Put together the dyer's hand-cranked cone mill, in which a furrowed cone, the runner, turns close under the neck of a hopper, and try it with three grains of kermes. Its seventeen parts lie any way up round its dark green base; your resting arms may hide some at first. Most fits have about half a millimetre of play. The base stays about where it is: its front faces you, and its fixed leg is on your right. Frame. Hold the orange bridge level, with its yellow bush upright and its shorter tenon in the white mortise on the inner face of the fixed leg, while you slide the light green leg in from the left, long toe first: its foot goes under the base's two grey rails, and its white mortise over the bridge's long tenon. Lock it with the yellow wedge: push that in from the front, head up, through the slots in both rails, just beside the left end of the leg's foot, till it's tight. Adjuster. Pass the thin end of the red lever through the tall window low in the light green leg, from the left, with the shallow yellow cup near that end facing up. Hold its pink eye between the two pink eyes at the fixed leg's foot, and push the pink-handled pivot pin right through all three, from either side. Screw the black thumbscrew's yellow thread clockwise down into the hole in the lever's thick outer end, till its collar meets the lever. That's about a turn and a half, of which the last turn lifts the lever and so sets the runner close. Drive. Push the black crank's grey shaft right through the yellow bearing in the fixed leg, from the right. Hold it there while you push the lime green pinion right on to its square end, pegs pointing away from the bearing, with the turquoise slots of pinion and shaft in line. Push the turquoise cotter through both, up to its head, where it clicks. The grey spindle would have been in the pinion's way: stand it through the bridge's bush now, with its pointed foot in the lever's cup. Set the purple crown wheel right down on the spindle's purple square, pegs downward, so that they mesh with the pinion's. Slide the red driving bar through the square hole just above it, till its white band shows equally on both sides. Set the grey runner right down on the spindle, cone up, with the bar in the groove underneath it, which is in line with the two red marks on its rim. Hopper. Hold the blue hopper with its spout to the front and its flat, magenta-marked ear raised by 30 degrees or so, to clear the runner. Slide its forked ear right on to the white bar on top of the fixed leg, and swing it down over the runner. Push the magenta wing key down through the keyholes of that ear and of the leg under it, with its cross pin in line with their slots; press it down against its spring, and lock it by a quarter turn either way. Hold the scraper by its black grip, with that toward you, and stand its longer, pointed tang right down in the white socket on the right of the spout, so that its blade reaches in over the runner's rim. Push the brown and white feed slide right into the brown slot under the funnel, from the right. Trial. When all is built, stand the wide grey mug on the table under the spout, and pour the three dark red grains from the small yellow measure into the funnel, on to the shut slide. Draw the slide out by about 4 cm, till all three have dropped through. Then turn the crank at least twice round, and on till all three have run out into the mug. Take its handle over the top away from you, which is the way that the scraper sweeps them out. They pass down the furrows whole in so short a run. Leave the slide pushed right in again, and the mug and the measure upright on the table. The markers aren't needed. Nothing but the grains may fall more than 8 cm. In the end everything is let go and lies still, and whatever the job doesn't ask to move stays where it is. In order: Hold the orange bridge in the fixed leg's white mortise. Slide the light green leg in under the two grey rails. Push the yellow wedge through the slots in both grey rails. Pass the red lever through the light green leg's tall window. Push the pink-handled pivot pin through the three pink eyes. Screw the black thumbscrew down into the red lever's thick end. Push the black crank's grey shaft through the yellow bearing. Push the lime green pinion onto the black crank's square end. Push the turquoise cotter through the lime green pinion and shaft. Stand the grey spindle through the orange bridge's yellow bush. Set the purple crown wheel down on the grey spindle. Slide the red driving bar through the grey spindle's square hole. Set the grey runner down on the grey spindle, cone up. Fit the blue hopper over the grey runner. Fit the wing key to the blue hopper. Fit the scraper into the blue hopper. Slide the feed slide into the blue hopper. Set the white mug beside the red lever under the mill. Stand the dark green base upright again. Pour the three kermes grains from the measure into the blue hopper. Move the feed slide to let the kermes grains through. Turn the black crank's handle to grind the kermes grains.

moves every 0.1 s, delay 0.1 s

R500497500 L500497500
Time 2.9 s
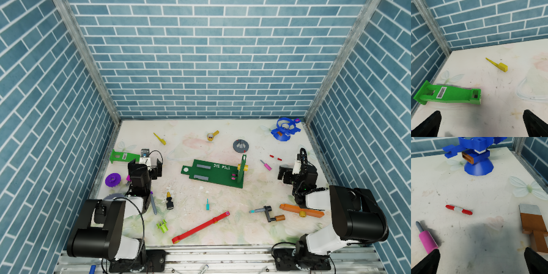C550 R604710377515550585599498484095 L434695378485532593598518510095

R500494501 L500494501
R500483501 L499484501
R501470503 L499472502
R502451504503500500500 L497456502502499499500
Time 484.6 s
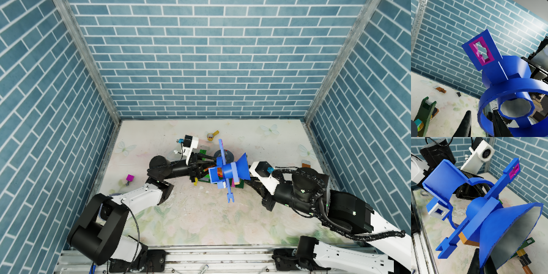C550 R529639325428540557555483581004 L511646343598481505495455411025

R500498500 L492504496
L492504496
L491504496
L490504497
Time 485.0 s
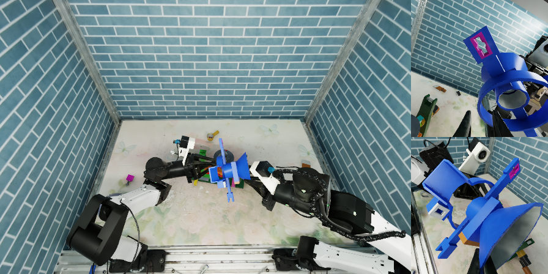C550 R529639325428539557555483581004 L509647342598480504495456411025

L493504497
L497503497
L499503498
L499504499
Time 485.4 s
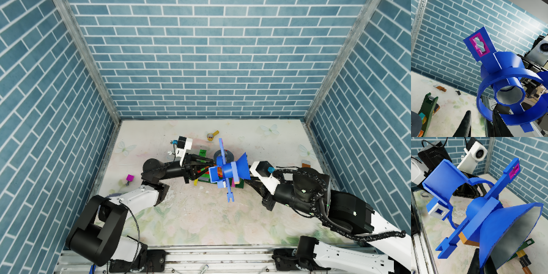C550 R529639325428539557555483581004 L507647342598480504494456410025

L499504499
L499504499
L499504500
L499503500
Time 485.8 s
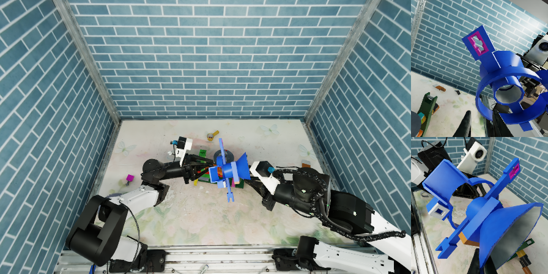C550 R529639325428539557555483581004 L507647341598480503494456410025

hold
hold
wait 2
L496498506499495501500
L492496511498492501500
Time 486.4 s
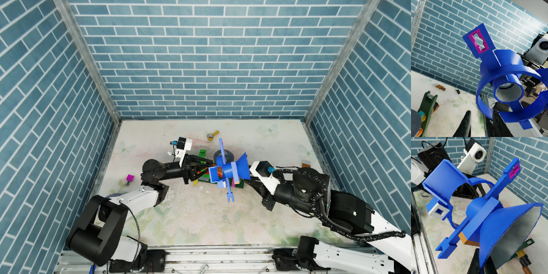C550 R529639325428539557556483581004 L506648341598481503494456411025

R499499503502500498496 L479489519498483502500
R498498507505499496496 L468484527497476502500
R495496517513495489496 L454482530496468504500
R492494526520492482496 L445484530494463506500
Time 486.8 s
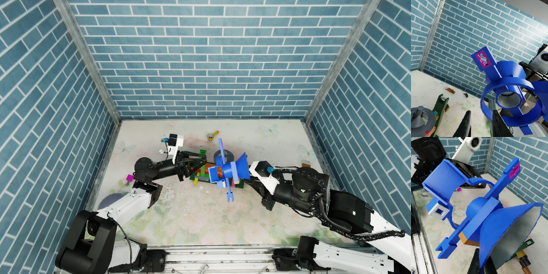C550 R529639326429539558555481581004 L499642345597481518508456410025

R490493537527489476496 L440492528491460509500
R488493540530484472496 L438499526489458511500
R489497541530482470496 L437507523487458514500
R491496538530481471496 L435513518485457517500
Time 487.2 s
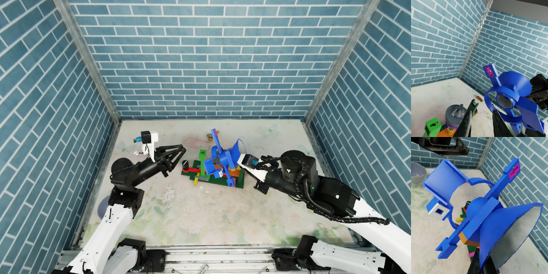C550 R527638339435543563543453577004 L480635351583486554544456422025

R492495532527482475496 L433521508482458520500
R493496528524483477496 L432527498480459522500
R495499524519485481496 L432534484478460525500
R497500521516487484496 L432539474476461526500
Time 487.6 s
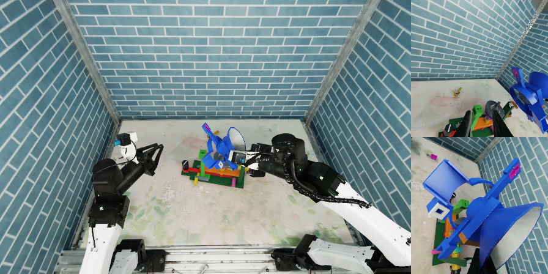C550 R526638351438545564518428567004 L460636352553504585578459453025

R497504516513488487496 L434542463474463528500
R497506514511489488496 L435543458471465529500
R497509511509491490496 L442542454471469528500
R497511511508492492496 L447538451471473527500
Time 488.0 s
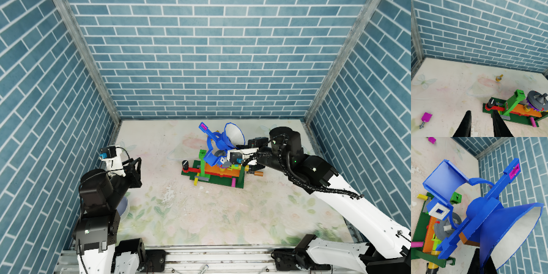C550 R526639357439545565503419559004 L441644343514531594596474494025

R497513509507493493496 L461530459477480521500
R498517508505493493496 L472523469482486515500
R498523507503494492496 L484513481489493510500
R499525507502494492496 L491504488494496507500
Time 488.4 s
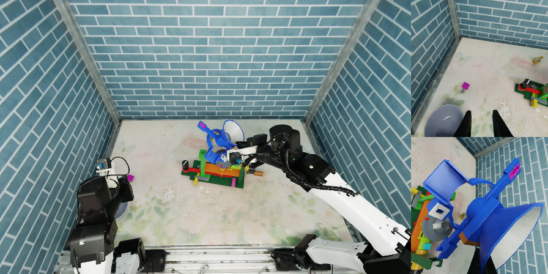C550 R526639360438542566496414551004 L430654333489551586598493517025

R499524506501495493496 L495498493498499505500
R499522505501495494496 L497495495499499504500
R499521504501495494496 L498494497500500503500
R499522504501495494496 L499494497
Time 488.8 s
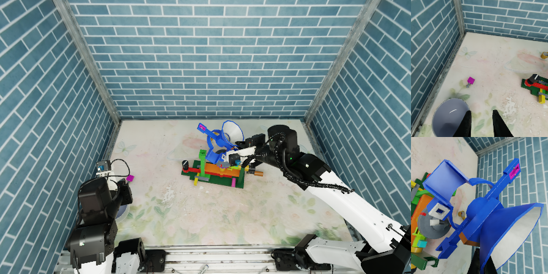C550 R526642362439543567491413548004 L429655331485554583598496520025

R500522504500495494496 L499494498
R500523504500495494496 L500495499
R500523504500495494496 L501497500
R500523503500495494496
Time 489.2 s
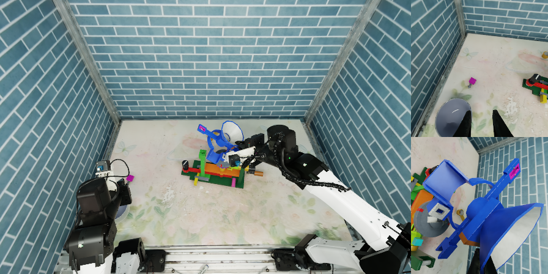C550 R526644364439543567488412546004 L428654330485553583598498520025

R500523503500495494496
R500523503500495494496
R500523503500495495496
R500523502500496495496
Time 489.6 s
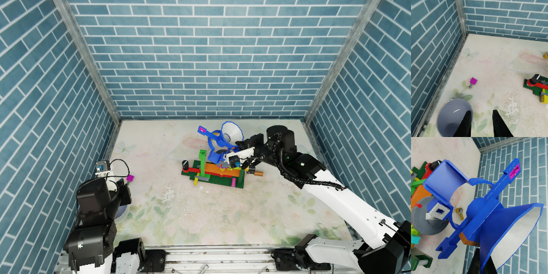C550 R527646366440543567483411542004 L428654330484553583598499520025

R500521501499496496496
R499519500498496496496
R499516499498497497496
R499516498497497497496
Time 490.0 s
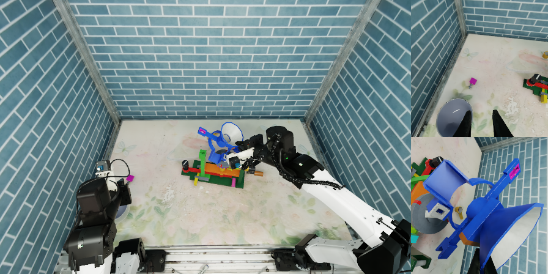C550 R527648367440543567481411541004 L428654330484553583598499520025

R499516498497497497496
R499516498497497497496
R500515498497498498496
R500511498497498498496
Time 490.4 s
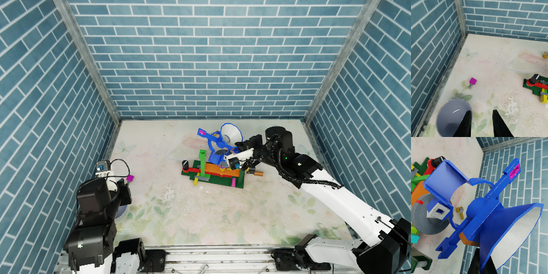C550 R527650366439545566479411541004 L428654330484553583598498520025

R500505498
hold
hold
hold
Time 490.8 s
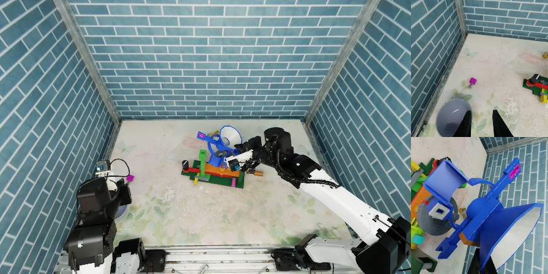C550 R527652366439546564477412542004 L428654330484553583598498520025

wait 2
R503501499498501500496
R505502499497501501496
R507503498496501501496
R507503497495500502496
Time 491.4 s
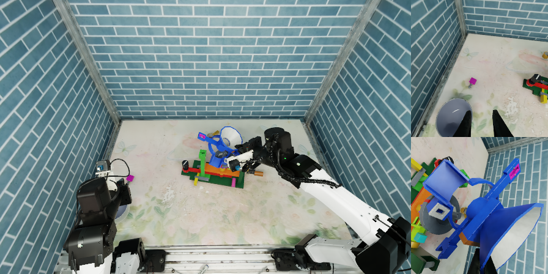C550 R528653366439548564477413543004 L428654330484553583598498520025

R507504496494500502496
R506503495495500502496
R505502495496500502496
R505501495497500502496
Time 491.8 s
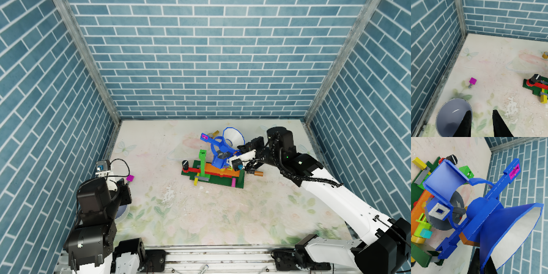C550 R530655366439550562477415547004 L428654330484553583598498520025

R504500495498500502496
R502499495
R501499494
R501499494
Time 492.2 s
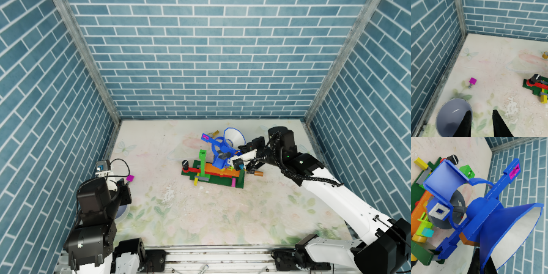C550 R531655366439550561478415548004 L428654330484553583598498520025

R501499495
R501499495
R501500496
R500501498
hold
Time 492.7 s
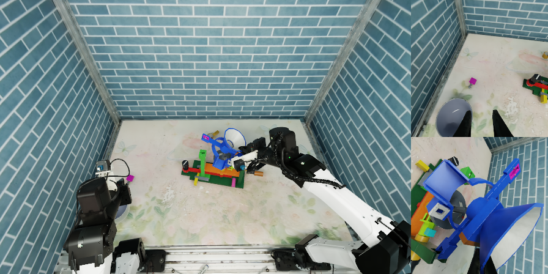C550 R531655365438550561479415548004 L428654330484553583598498520025

hold
hold
R500501500
R501501500
R501502500
R502501500
R502501500
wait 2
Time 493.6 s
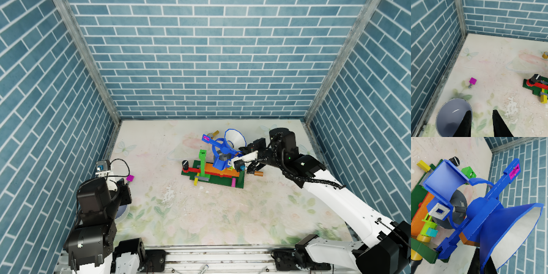C550 R531655365439550561479415549004 L428654330484553583598498520025

hold
R502500499
R502500499
R502501499
R502501500
hold
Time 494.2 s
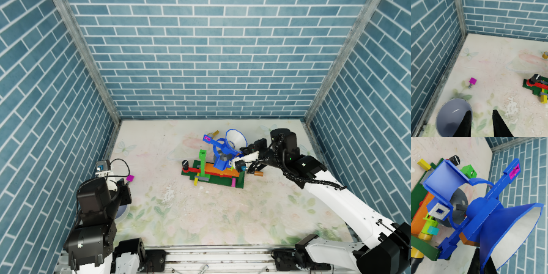C550 R532656365439550561479415549004 L428654330484553583598498520025

hold
hold
hold
R501501499
R504502499
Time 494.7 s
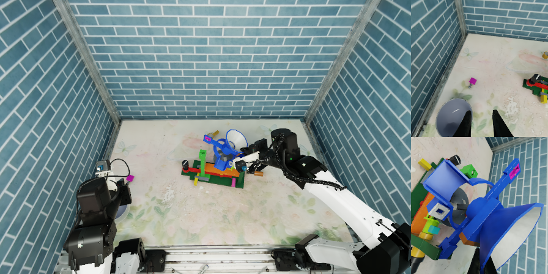C550 R532656365439550561479415549004 L428654330484553583598498520025

R506503499
R506504499
R506504499
R506504499
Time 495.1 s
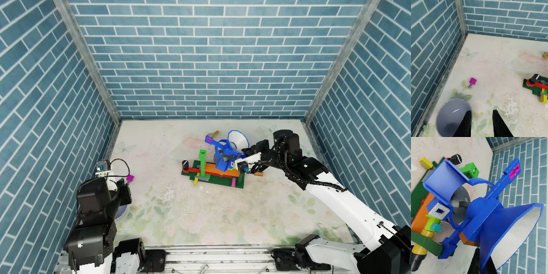C550 R534657364438550561479415549004 L428654330484553583598498520025

R506504499
R505505500
R505505500
R505505500
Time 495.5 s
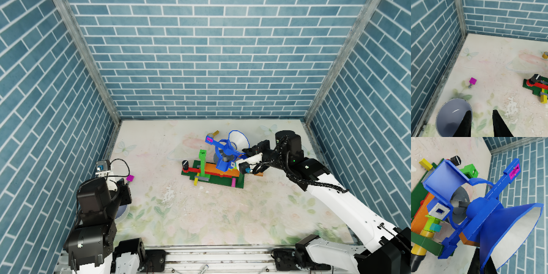C550 R534656364437548560480414547004 L428654330484553583598498520025

R505505500
R505505500
R505505500
R504505500
R504505500
R504505500
R504505500
R501504500499502496496
R497504500498502494496
R492503500497501490496
R489503501496502485496
R489505502495502482496
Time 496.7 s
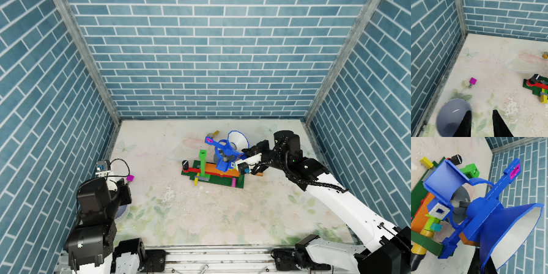C550 R534657364439551561477415547004 L428654330484553583598498520025

R489506503495502480496
R490506502495502481496
R491506502496501482496
R493505501497501485496
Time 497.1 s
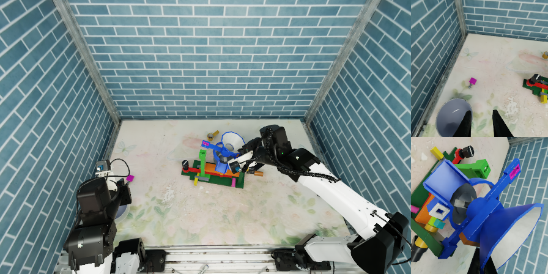C550 R530658365450563559463423551004 L428654330484553583598498520025

R494505501497501486496
R493506501497501485496
R493506500497501486496
R494505500498501487496
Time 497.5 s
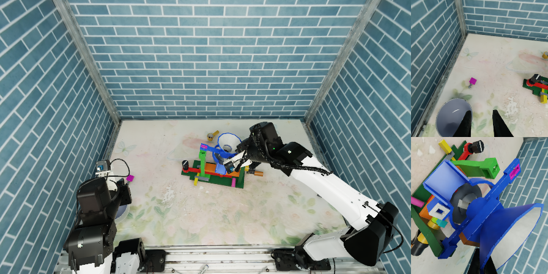C550 R528660366458571557454429553004 L428654330484553583598498520025

R495504500498500489496
R497503500498500492496
R498502499498500494496
R499502499499501495496
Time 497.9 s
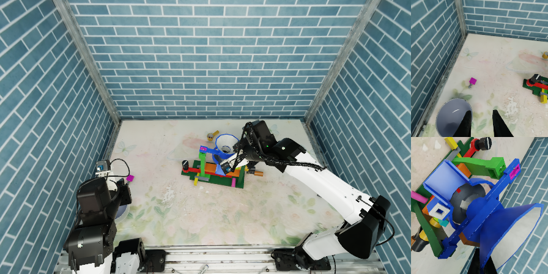C550 R527661366463574556449433554004 L428654330484553583598498520025

R499502499499501496496
R499502499499500496496
R499501499499500497496
hold
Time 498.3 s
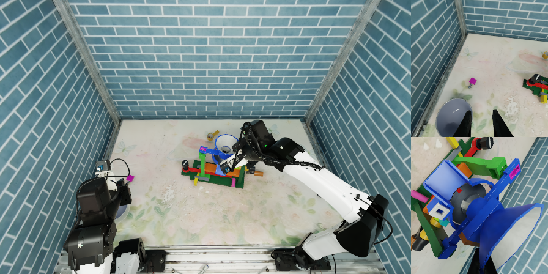C550 R527661366465575556447435555004 L428654330484553583598498520025

hold
hold
hold
hold
